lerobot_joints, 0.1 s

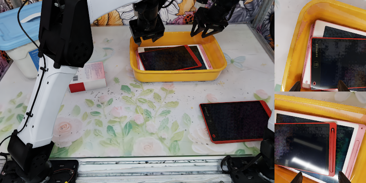R joints 6 122 112 -64 -19 -2, 459 -193 131, 21 35 -91, 24 -93 -29, 50. L joints -40 131 127 -68 -14 -54, 416 6 132, 38 0 -93, 26 -96 11, 51. Camera -196 42 547, 67 0 -75, -1 -100 -1
{"right_j1.pos": 6.2, "right_j2.pos": 122.1, "right_j3.pos": 111.6, "right_j4.pos": -64.3, "right_j5.pos": -18.6, "right_j6.pos": -2.4, "right_grip.pos": 54, "left_j1.pos": -39.5, "left_j2.pos": 131.4, "left_j3.pos": 127.1, "left_j4.pos": -68.3, "left_j5.pos": -13.6, "left_j6.pos": -54.4, "left_grip.pos": 55}

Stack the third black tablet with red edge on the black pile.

{"right_j1.pos": 6.8, "right_j2.pos": 123.3, "right_j3.pos": 111.5, "right_j4.pos": -63.0, "right_j5.pos": -17.5, "right_j6.pos": -1.8, "right_grip.pos": 54, "left_j1.pos": -39.4, "left_j2.pos": 133.4, "left_j3.pos": 127.8, "left_j4.pos": -68.7, "left_j5.pos": -12.2, "left_j6.pos": -53.1, "left_grip.pos": 54}
